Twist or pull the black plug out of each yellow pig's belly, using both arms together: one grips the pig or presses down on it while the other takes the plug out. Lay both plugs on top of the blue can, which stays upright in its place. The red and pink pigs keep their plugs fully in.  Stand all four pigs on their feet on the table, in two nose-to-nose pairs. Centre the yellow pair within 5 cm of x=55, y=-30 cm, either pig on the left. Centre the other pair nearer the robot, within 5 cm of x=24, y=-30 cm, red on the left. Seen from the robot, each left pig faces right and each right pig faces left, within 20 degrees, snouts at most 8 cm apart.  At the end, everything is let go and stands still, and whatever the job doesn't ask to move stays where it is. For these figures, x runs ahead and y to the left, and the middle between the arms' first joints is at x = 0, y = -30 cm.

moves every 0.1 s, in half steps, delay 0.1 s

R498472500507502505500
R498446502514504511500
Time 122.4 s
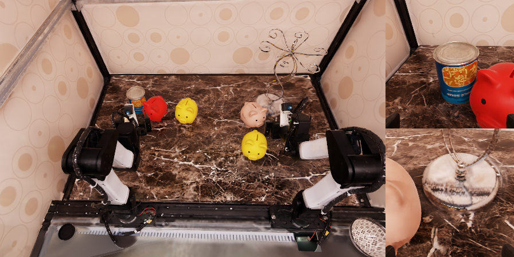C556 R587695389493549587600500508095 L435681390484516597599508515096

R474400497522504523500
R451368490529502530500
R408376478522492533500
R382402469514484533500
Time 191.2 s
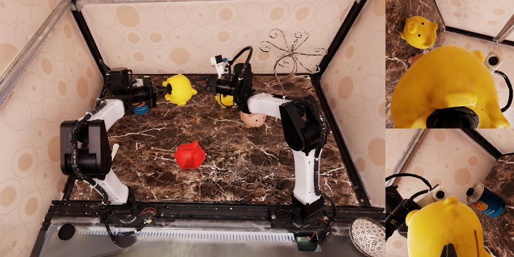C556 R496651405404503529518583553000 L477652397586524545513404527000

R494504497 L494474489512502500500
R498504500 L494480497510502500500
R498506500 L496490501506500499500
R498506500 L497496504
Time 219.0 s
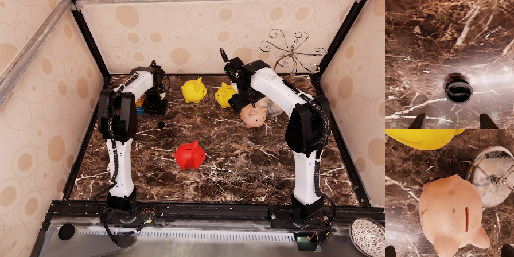C556 R556677397526591532584462539094 L458697396499600501599501483049

R512490478 L503502493
R512490480 L503502494
R510490482 L503500496
R506496489 L501498496
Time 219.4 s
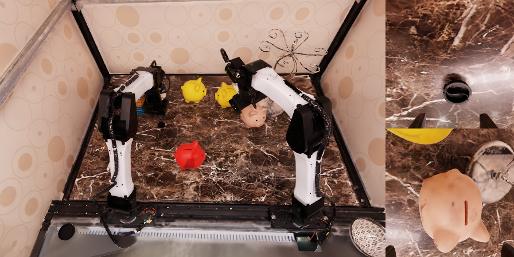C556 R556675395527591531584462538094 L459697396500600500598500482049

R505502495 L500496498
R503504496 L500496500
L500496500
L500496502
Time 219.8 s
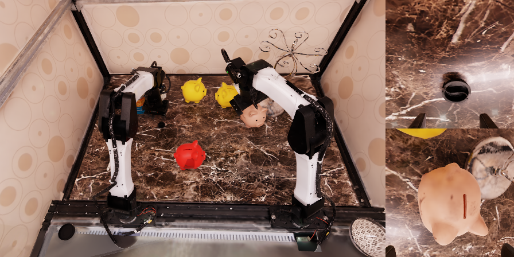C556 R557675393527591530584462539094 L459698395500600499598500481049

L500496502
L500496502
L500496502
L500496502
L500496502
L500496502
L500496502
L500496502
L500496502
L500496502
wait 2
R504518511 L500504500
R508534520 L502512498
R515556529 L503522496
R519572538 L505532493
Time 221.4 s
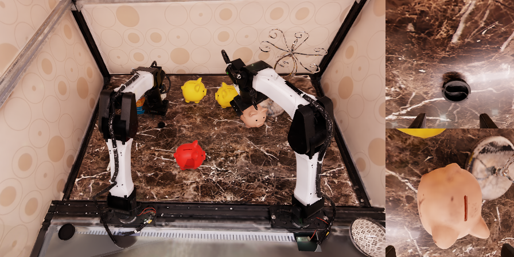C556 R558677394527591530584462538094 L459698395500600499598500481049

R517574536 L506538491
R510570531 L505538493
R502560523 L505536495
R498550520 L503536496
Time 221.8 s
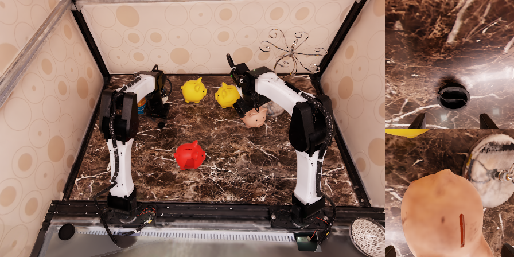C556 R562685398528591530585462537094 L459702394500600498598500480049

R499546516 L502532498
R500544512 L500532498
R500542508 L501532496
R498540508 L499534494
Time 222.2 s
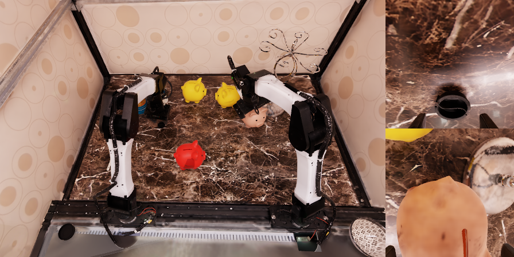C556 R562688399528591532585461537094 L460704395500600500598500480049

R499538506 L499532494
R499536506 L499532494
R497534504494498499500 L500532492
R497532504494498499500 L498532489
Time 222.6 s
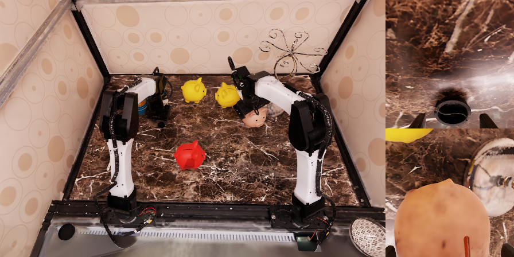C556 R563689400528591532585461537094 L460705395501600502598500480049

R498530502494498499500 L498532487496496501500
R498528502494498499500 L498530487495496503500
R498528502494498499500 L498528489495496503500
R498524500 L500522492
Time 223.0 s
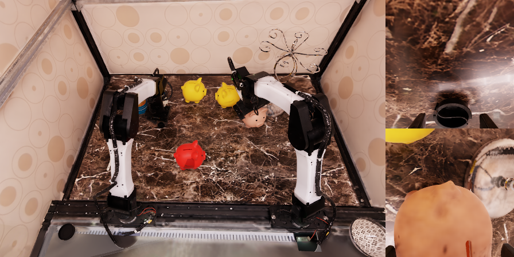C556 R562690400528591532584461537094 L460706395500600501598500480049

R498514500 L498522491
R498504500 L498522491
L497518493
L499510496
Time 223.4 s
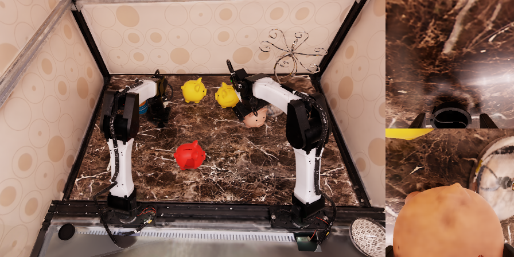C556 R562693400528591530584461538094 L460708394500600500598500482049

hold
hold
hold
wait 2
R498500500500500502487 L498498502500500500474
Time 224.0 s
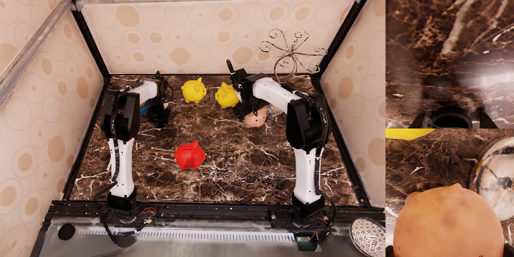C556 R562693400528591530584461538094 L460709394500600499598500482049

R498500500500500502487 L498498502500500500474
R498500500500500502489 L498498502500500500486
R500500500500500500490 L500498502500500500490
R500500500500500500491 L500498502500500500490
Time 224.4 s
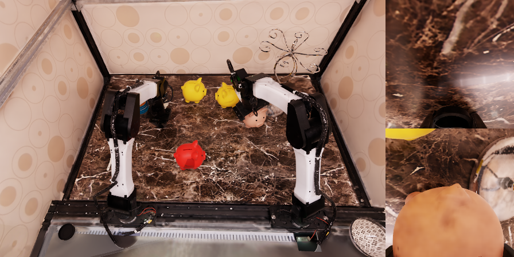C556 R562693400528591530584462538090 L460709394500600499598500482033

R500500500500500500491 L499498504502500500490
L499498504
L499498504
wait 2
R500490500 L500488502
R500480500 L500480502
R499450494502506502490 L496448509502492498490
R496420489502514502490 L495416517507482497490
R493410472507542505490 L486388530511456494490
R493414454511566508490 L477372534516434493490
R485444422506584511490 L460366537518418489490
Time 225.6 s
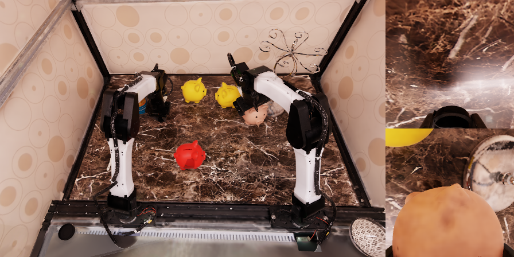C556 R561685399527592528589465530090 L460700398500600503600500492033

R478458406503592515490 L454366538521410488490
R467470398500596518490 L446376538521406486490
R459476396497598524490 L441388541521406484490
R450480392493600525490 L434402544522406482490
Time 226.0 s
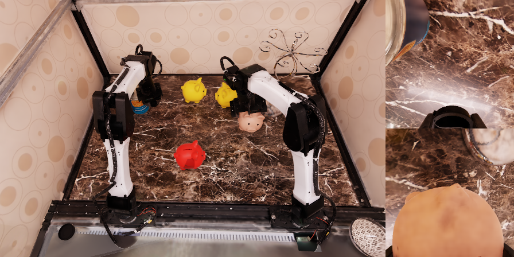C556 R555684385528595513595473487090 L452681408501599517592492539033

R445482385489600524490 L427412549522408482490
R447480384484600519490 L432434544520416481490
R450480382480600517490 L439456539516426483490
R461476386478602510490 L455484524507444487490
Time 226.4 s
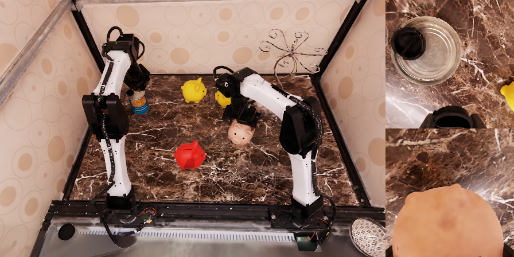C556 R545685370519598494583481447090 L441666417500595532567476571033

R466474393475602505490 L466494518504458491490
R475470410476602499490 L480498508501474494490
R481470421476600495490 L487500504501486496490
R488482435476594487490 L491500502500492498490
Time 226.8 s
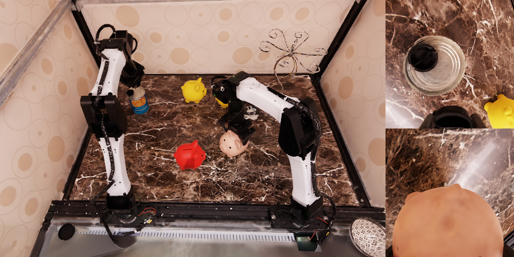C556 R539686360509597478555477420090 L438666419498594533555473579033

R493494444475588483490 L491502502
R500510457479562484490 L493502503
R507528465481540484490 L493502503
R509528475484520487490 L493500503
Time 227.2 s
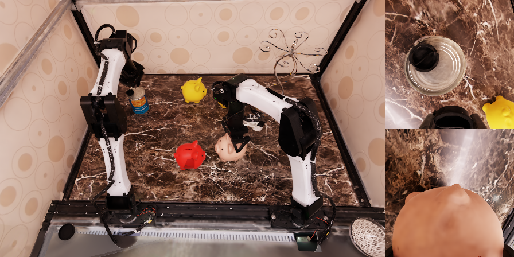C556 R537688353502594466520466408089 L437666419498594533553473580033

R507522485490512490490 L496500501
R506508489494506491490
R509498487495504493490
R511496486493504493490
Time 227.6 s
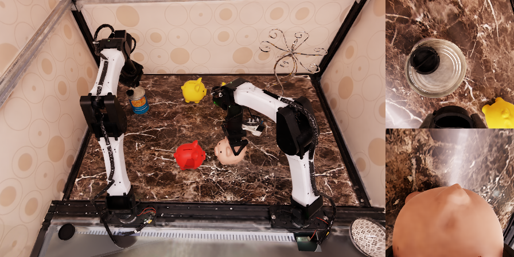C556 R537691353502593464516465408089 L437666419498594533552472581033

R513496486493504493490
R513494484493502493490
R513494484493502493490
R513494486493500493490
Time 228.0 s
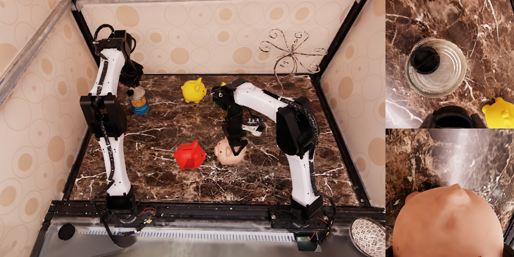C556 R537691353502593464515464408089 L437666419498594533552472581033

R510496490495500495490
R507496493
R503498496
hold
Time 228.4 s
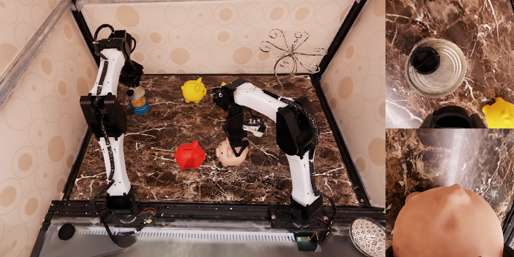C556 R538691351504592461514461409089 L437666419498594533552472581033

hold
hold
hold
R500500502502500500514 L501512506
R500500502502500500506 L500524512
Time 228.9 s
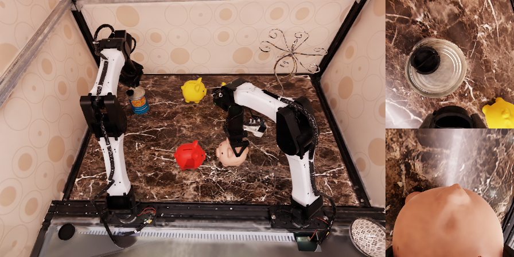C556 R538690351505592461514461409090 L437666419498594533552473581033

R500494502502500500505 L498546522
R499488504 L496568530
R499468506506500503500 L497570528
R496448509511500508500 L498560522
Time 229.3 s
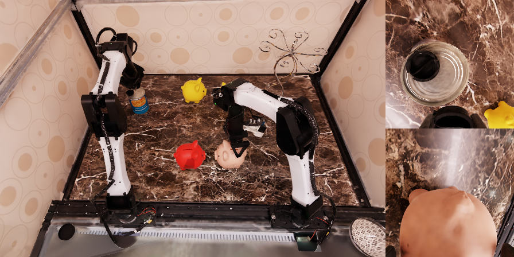C556 R538690351505592460514460409094 L437671421498595532552474581033

R493418515521500516500 L497538518
R493392515530500524500 L497522516506500501490
R493386515537500530500 L497510516508500502490
R493396513539498532500 L498504512506500501490
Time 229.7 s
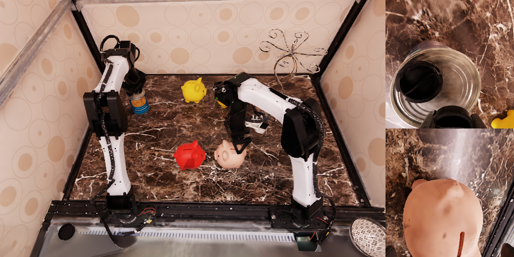C556 R538681352500595467515468407094 L436679422498595531552475582033

R495430513532498527500 L498502508504500501514
R493460515526498521500 L499498506504500501510
R491484517517498516500 L499500506504500501506
R488492518514496513500 L499500506
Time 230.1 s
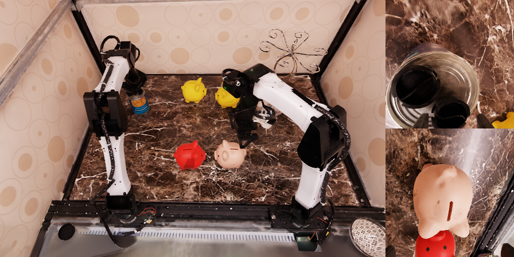C556 R539671351491597479517481403094 L436679422497595532552474581044

R486490518514496511500 L499496504
R489490516512496511500 L500490502
R491488517513498509500 L500478498
R491488515513498509500 L501466496
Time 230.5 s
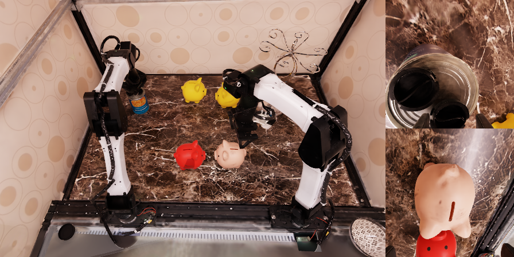C556 R538671352489597480517482403094 L436680423497595532552474581043

R491488513511498508500 L501452496
R494492509507498505500 L500440498
R497496506 L500422498510500500500
L501410494516500499500
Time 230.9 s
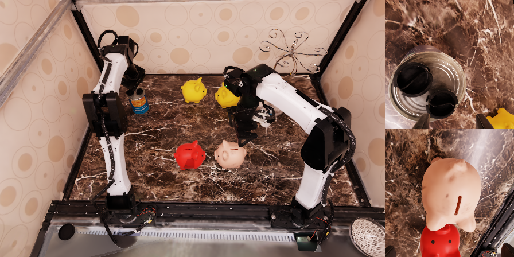C556 R537670353486598484519487403094 L436672424497593536552471580043

L500416490518500500500
L500400490526500501500
L500398492529500499500
L501412496526500501500
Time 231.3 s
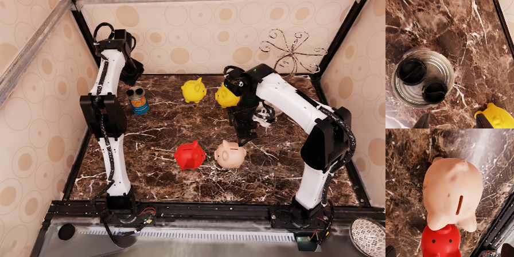C556 R537670353486598485519487403094 L436661423497590543552464578043

L500442500518500500500
L500470502510500500500
L500480500506500499500
L500480500506500499500
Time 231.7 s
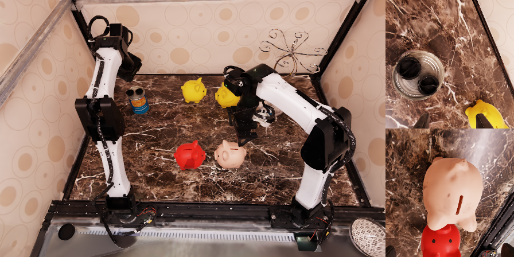C556 R537670353486598485519487403094 L436656423497588548552460576043

L500480500506500499500
L500480500506500499500
L500480500506500499500
L500482500506500499500
L500484500
L500490500
hold
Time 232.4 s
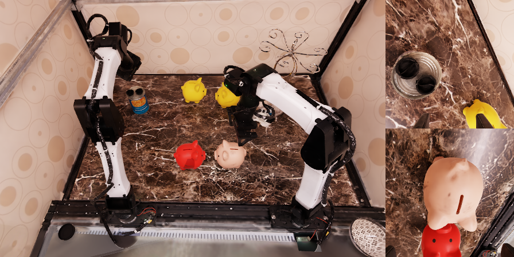C556 R537669354486598485519488403094 L436654423497586550552458575043

hold
hold
hold
L502504500
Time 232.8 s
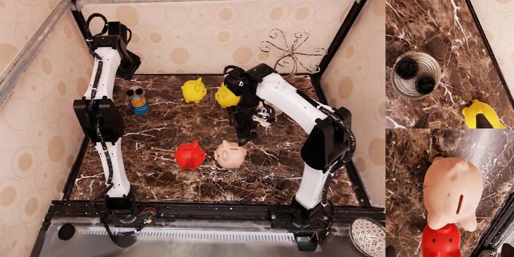C556 R537669354486598485519488403094 L436654423497586551552458574043

L502504500
L502504500
hold
hold
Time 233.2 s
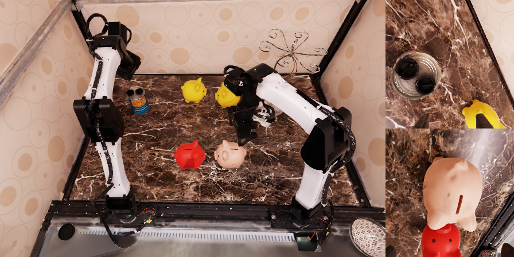C556 R537669353486598485519488403094 L436654423497586551552458574043

hold
hold
hold
hold
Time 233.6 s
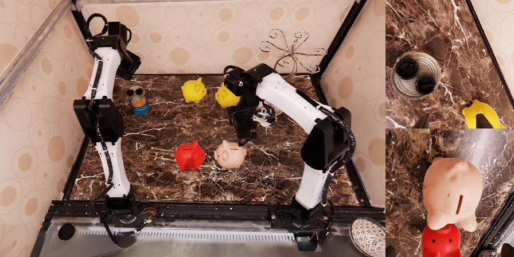C556 R537669353486598485519487403094 L436654423497586551552458574043

done
